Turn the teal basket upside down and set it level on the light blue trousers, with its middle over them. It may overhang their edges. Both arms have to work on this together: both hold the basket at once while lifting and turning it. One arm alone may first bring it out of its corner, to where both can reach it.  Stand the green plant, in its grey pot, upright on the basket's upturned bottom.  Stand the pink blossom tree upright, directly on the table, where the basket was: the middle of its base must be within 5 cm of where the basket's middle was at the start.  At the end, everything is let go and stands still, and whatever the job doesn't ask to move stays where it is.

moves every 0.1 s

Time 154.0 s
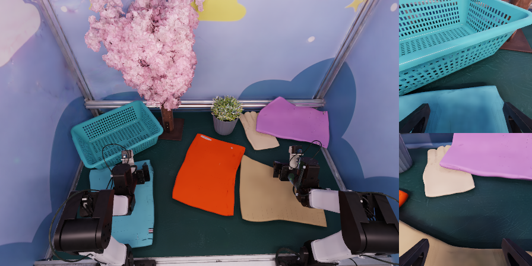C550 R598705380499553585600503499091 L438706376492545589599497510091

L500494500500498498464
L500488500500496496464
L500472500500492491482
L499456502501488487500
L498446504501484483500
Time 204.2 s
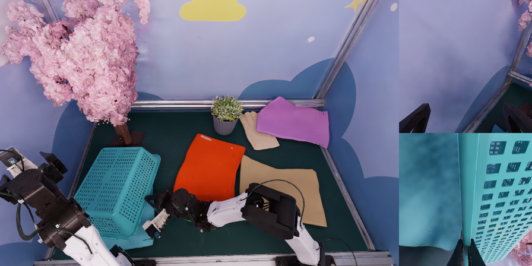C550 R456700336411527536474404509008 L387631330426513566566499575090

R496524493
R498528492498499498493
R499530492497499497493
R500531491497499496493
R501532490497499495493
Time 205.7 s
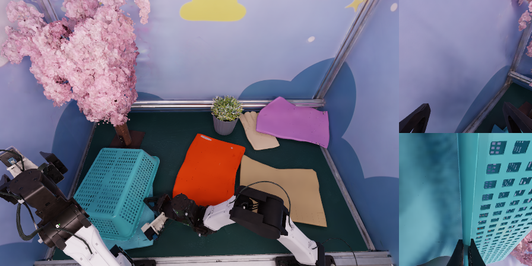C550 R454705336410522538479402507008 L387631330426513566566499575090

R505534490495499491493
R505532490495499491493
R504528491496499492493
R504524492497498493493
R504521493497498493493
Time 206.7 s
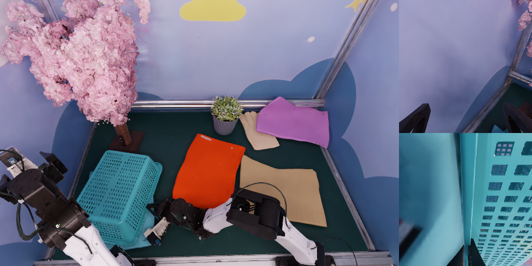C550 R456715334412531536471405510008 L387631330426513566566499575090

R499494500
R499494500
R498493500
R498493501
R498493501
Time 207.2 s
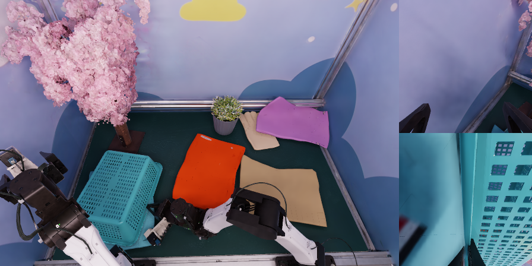C550 R456715334412531536471405510008 L387631330426513566566499575090

R498493501
R498494501
R498495500
R499495500
R499495500
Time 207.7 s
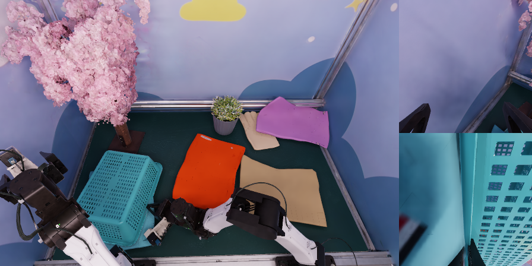C550 R456715334412531536471405510008 L387631330426513566566499575091

R499495500
R498495500
R498495500
R498495500
R498495500
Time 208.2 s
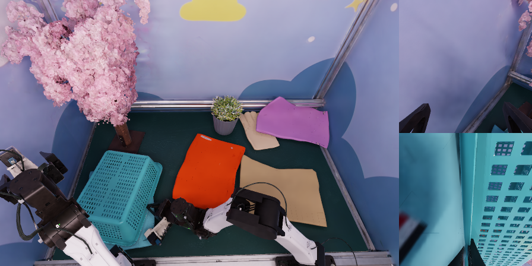C550 R456715334412531536471405511008 L387631330426513566566499575091

R499495500
R499495500
R499495501
R499496500
R499496501
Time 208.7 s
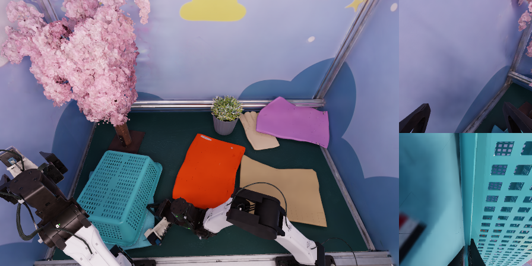C550 R456715334412531535471405511008 L387631330426512566566499575091

R499496501
R499496501
R499496501
R499496501
R499496501
R499496501
R499496501
R499496501501501501515
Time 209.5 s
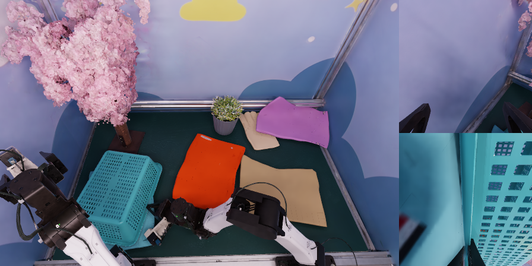C550 R456715333412531535471405511009 L387631330426512566566499575091

R499496501501501501515
R499496502502501501512
R500497503503502500500
R500497503503502500500
R500497503503502500500
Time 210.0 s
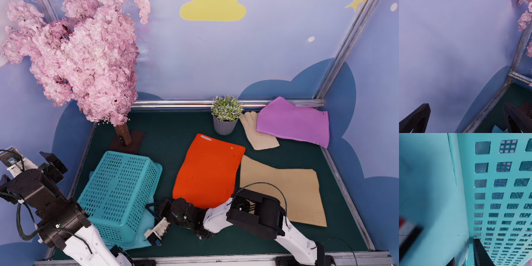C550 R456715333411531534472405512021 L387631330426512566566499575091

R503496502503502499500
R506495500502501498500
R513490497501501496500
R520485494499502494500
R524470493498503491500
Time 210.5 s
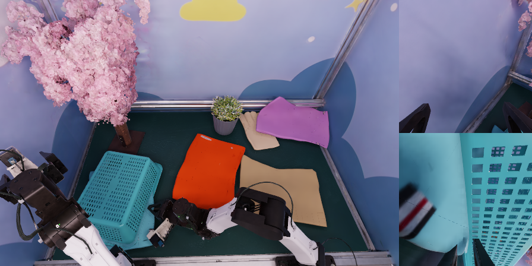C550 R459713331412535533467406513021 L387631330426512566566499575091

R524458494497504490500
R527449504497507490508
R533451513496509489508
R538471524495511489500
R541487532495512489500
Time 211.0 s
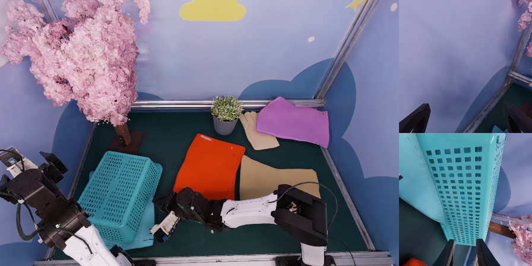C550 R468693331417544535460410517029 L387631330426512566566499575091

R543495540495513490500
R543494539496513492500
R541489536497512494500
R540486534497511495500
R530489525498508496500
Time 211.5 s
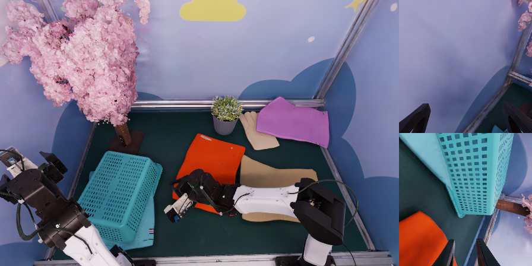C550 R482691345428553544454415528029 L387631330426512566566499575091

R530489526498508496500
R530487526498508497500
R534482532498509497500
R526479526499507499500
R525477526499506499500
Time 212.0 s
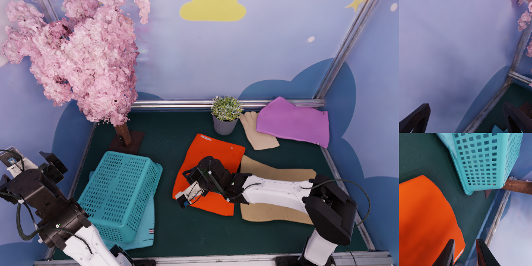C550 R493690355436560548452420536029 L387631330426512566566499575091

R525476526499506499500
R531475532499507499500
R525476526501506499500
R525477525501505499500
R526478526500505498500
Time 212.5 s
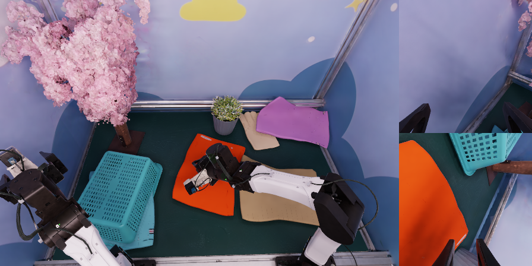C550 R503686364443564551453423543029 L387631330426512566566499575091

R532477532499507498500
R525478527500506499500
R524482526500506499500
R524487527499506498500
R530488534498507497500
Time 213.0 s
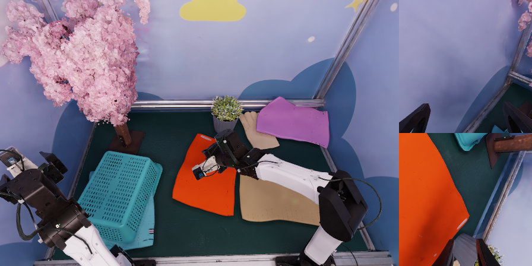C550 R512681375449566555455425549029 L387631330426512566566499575091

R524491529499506498500
R523499528497506497500
R523505529495506496500
R527504537495508496500
R523501530497507497500
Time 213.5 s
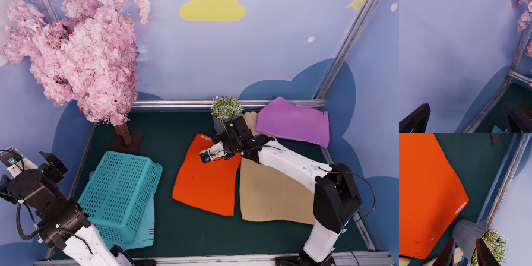C550 R521680388457569558459428556029 L387631330426512566566499575091

R524501528497506497500
R524502529496506497500
R529502537495508496500
R525502529496507497500
R525504527496507496500
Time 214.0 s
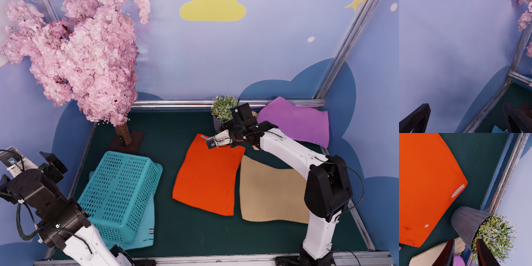C550 R529680399464573558463431563029 L387631330426512566566499575091

R526504527495507496500
R530503536495509496500
R528504529496508497500
R526506524495507496500
R523506520495506496500
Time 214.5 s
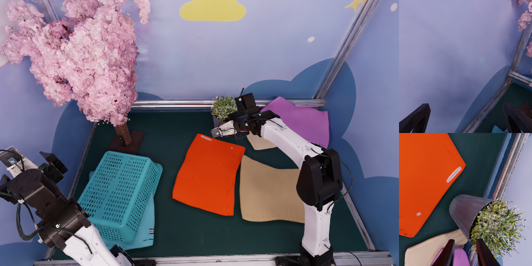C550 R536680410470576558467435568029 L387631330426512566566499575091

R522504523496507496500
R524505521496507497500
R523506517496507497500
R520506513497506497500
R517506511497505497500
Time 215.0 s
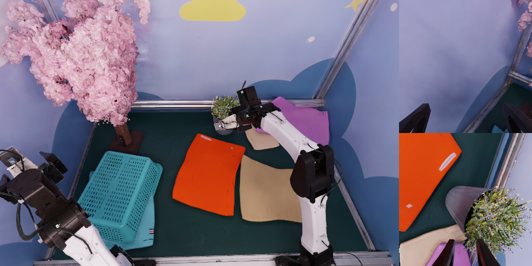C550 R541680416474578557469438572029 L387631330426512566566499575091

R516505511498505497500
R516504512498505497500
R517505512498505497500
R517504512498505498500
R516505510498505498500
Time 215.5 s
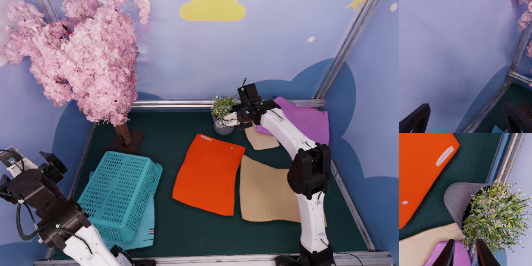C550 R542680419476579556470439573029 L387631330426512566566499575091

R514505507498504498500
R512505506499504498500
R511504505499503498500
R511504506500503498500
R511504506500503498500
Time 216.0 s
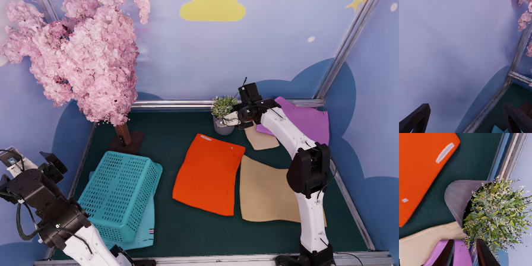C550 R544680420477580555470440574029 L387631330426512566566499575091

R510504505500503498500
R506502504
R502500502
hold
hold
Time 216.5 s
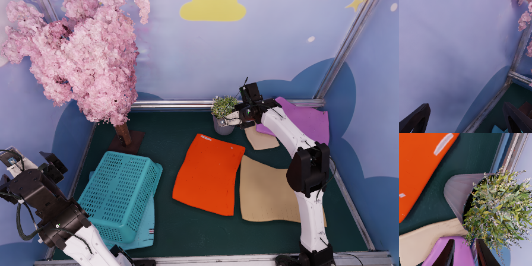C550 R546681421480580556471440575029 L387631330426512566566499575091

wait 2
R499502500
R498505501
R497511504
R495517508
R494522510
R493523511
R493518512
R493514512
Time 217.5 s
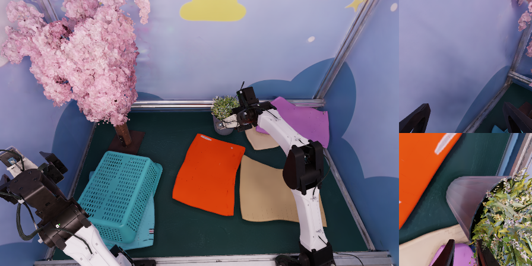C550 R545690424481582554471443576029 L387631330426512566566499575091

R493512511
R493509511503499502500
R494505509503499502500
R494504508503499501500
R495505507
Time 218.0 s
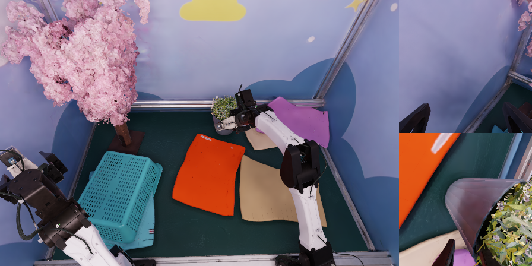C550 R544694426481582555471442576029 L387631330426512566566499575091

R495507507
R496506506
R496505505
R496505504
R496505503
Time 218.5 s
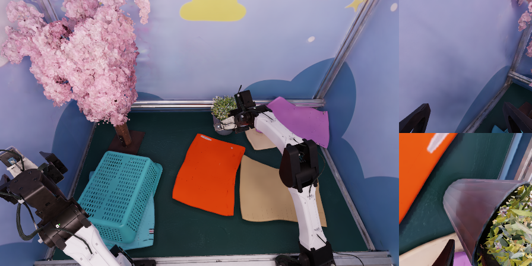C550 R544695427480581556471441576029 L387631330426512566566499575091

R497505502
R497506502
R497505502
R497505502
R497504500
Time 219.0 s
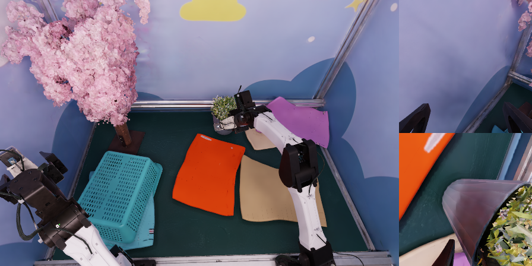C550 R543696428480580556471440575029 L387631330426512566566499575091

R498504499
R499504499
R500504497
R501504497
R501503497
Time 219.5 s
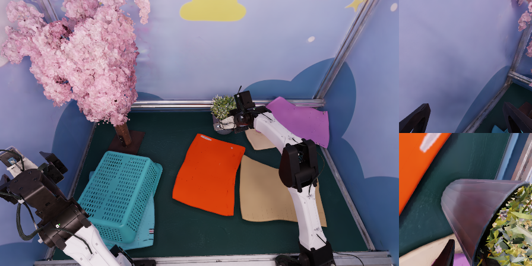C550 R543696429480579558472439574029 L387631330426512566566499575091

R501503497
R501503497
R501503497
R501503497
R500503497498500500471
R500503497498500500471
R501505495497500499482
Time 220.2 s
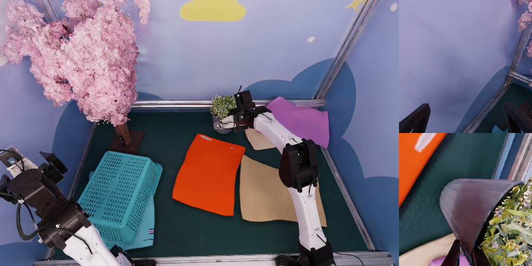C550 R543695430479578559472437573016 L387631330426512566566499575091

R501506494496500499484
R502506495497500500484
R502506495497501500484
R501503494497501500490
R501499494497500500490
R503491494497501500490
R503482493497501500490
R502470494
R501458498502500501486
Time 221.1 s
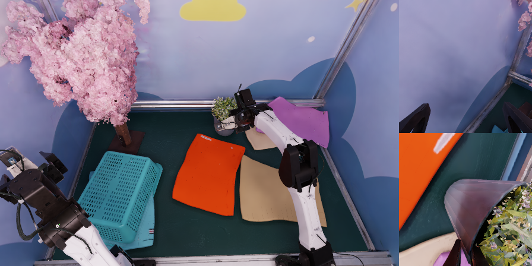C550 R544694425482584551470446578013 L387631330426512566566499575091

R500445501506500502487
R499432504511500504488
R497416506517499506490
R494421513520499507490
R492423519523499508490
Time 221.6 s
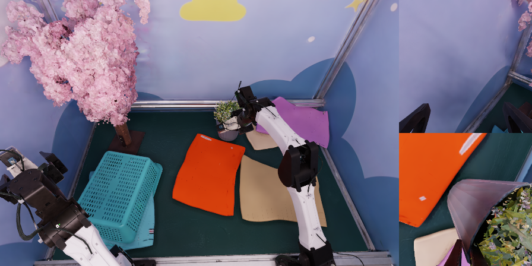C550 R547692418486590541468456584012 L387631330426512566566499575091

R491423522524499509490
R491424523524500509490
R491423523524499509490
R491423523524499509490
R491426523524499509490
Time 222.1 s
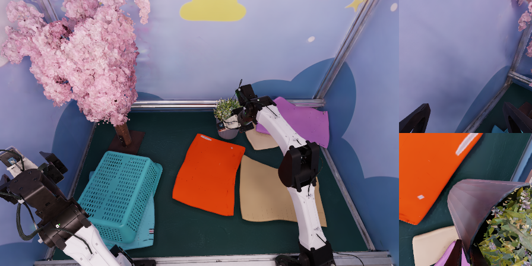C550 R547688419484588544468453583012 L387631330426512566566499575091

R492418516524499509490
R486421505522497508490
R480429495519496507490
R473448489515494506490
R465466484512492505490
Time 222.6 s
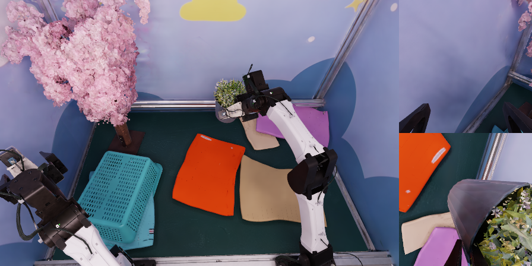C550 R543662414476578558470437572012 L387631330426512566566499575091

R465482485509492504490
R465487487508492504490
R466483489509492504490
R466478490511492505490
R464473488512492506490
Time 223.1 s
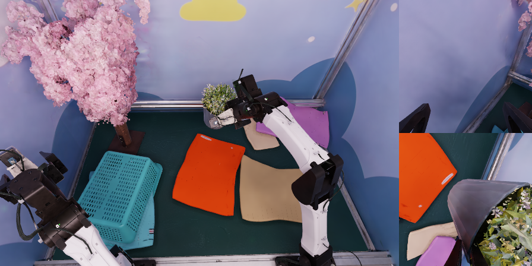C550 R531658402469577555462436567012 L387631330426512566566499575091

R463471486512492507490
R463472487512492507490
R463475487511492507490
R462476487511492507490
R463478488510493507490
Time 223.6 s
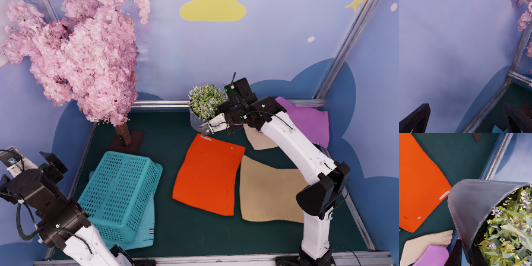C550 R519650390459573555456432559011 L387631330426512566566499575091

R461479487510493507490
R460480487510493507490
R461481488510493507490
R460484488510494508490
R459486489510494509490
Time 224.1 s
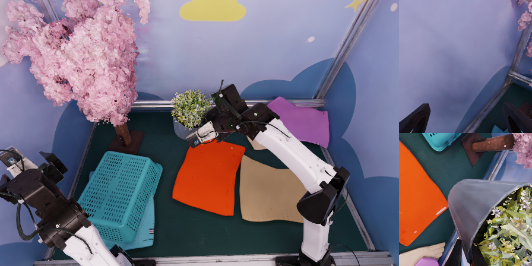C550 R507647378451571551451429551011 L387631330426512566566499575091

R459487490510495509490
R457487490510495510490
R455487490510495510490
R456487490509495510490
R455487490509495511490
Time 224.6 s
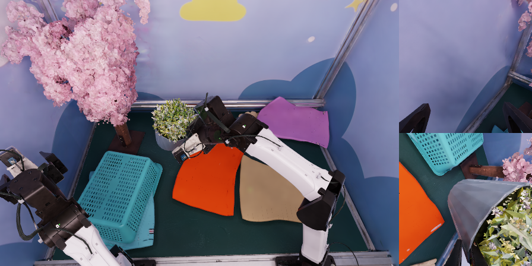C550 R493647366442568545447427542011 L387631330426512566566499575091

R454489491509495511490
R453491492508495511490
R451494491508495510490
R449498491507495510490
R447500492507495510490
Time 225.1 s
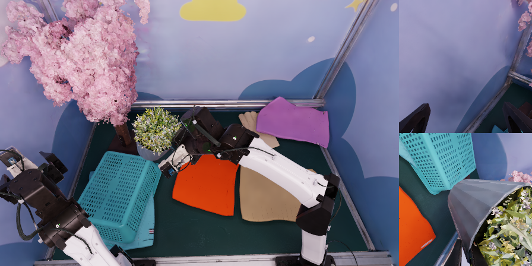C550 R481645354434564540446423534011 L387631330426512566566499575091

R445500493507495510490
R444498493507495511490
R445494493507495512490
R445492491507495513490
R444492489507495513490
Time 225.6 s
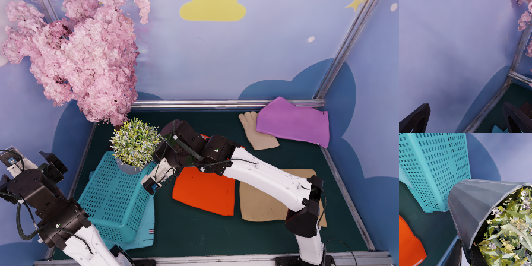C550 R467647344429562533444421526011 L387631330426512566566499575091

R446494490507495512490
R446499491506495511490
R446505492506495509490
R453513499505497507490
R459520503504498505490
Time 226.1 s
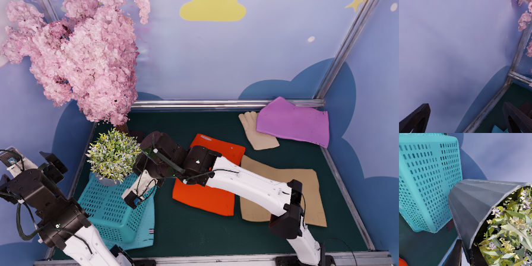C550 R454650336424559527444420520011 L387631330426512566566499575091

R469527508502500502490
R474527511502501501490
R479519511502501502490
R483518510502502501490
R486516509502502501490
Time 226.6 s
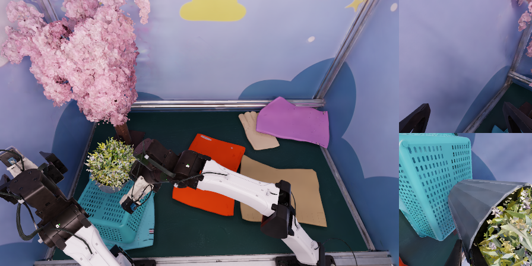C550 R452658336428565525439424521011 L387631330426512566566499575091

R486517509501501501490
R485515509
R486517509502501501490
R486517507501501501490
R487517508501501500490
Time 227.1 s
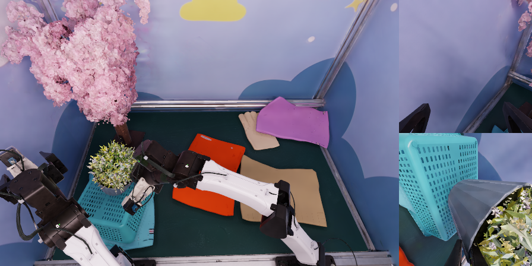C550 R453661335431568524436426523011 L387631330426512566566499575091

R487518508
R486517508502501501490
R486516507502501501490
R487518508501501500490
R486517508
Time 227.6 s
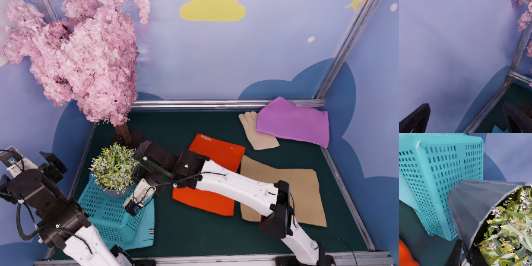C550 R454663335433570524434429523011 L387631330426512566566499575091

R485515509
R483513509502501503490
R483510509503501504490
R483509509503501504490
R483509509503501504490
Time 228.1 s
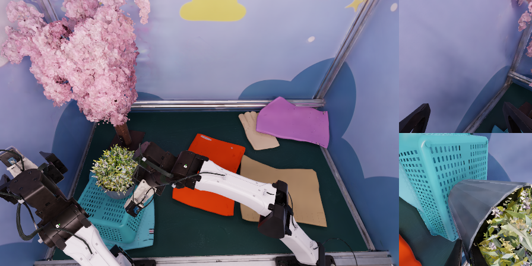C550 R454665335435572523432431524011 L387631330426512566566499575091

R483507510503501505490
R486502508503501505490
R490501506502501504490
R494501504
R497500502
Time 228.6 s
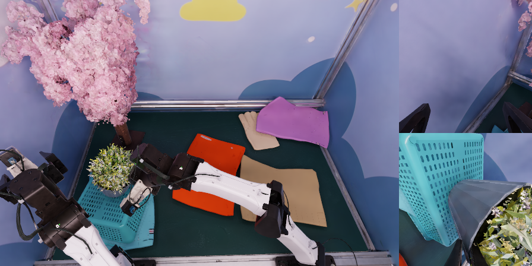C550 R450666337432569525435427523011 L387631330426512566566499575091

hold
hold
hold
hold
R500500500500500500519
R500499500500500500519
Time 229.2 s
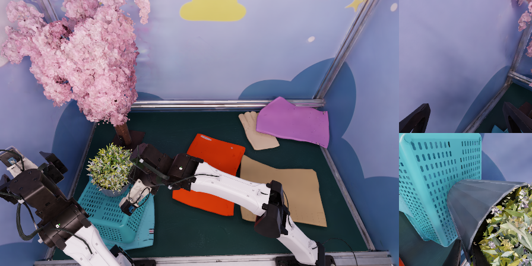C550 R449665337430566526438425522021 L387631330426512566566499575091

R498498501500500501515
R501504500499500498500
R499504500499500498500
R494502502500500501500
R492503502501500502500
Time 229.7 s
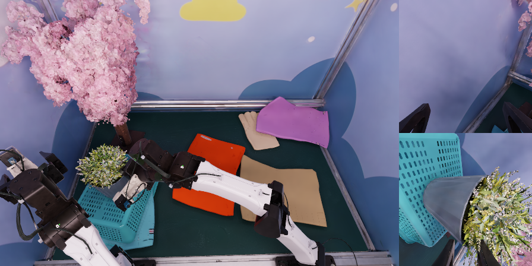C550 R445657339423557528446418519029 L387631330426512566566499575091

R492509502500500501500
R496508501500500500500
R500506500499500498500
R504503499499500498500
R507499497499500498500
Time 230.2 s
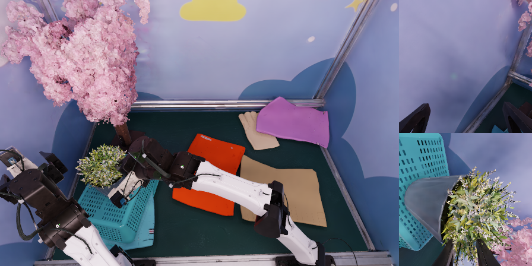C550 R443652340419550530453413517029 L387631330426512566566499575091

R509491496500500499500
R512485495500500499500
R519479493500500500500
R524475491500500500500
R535477487
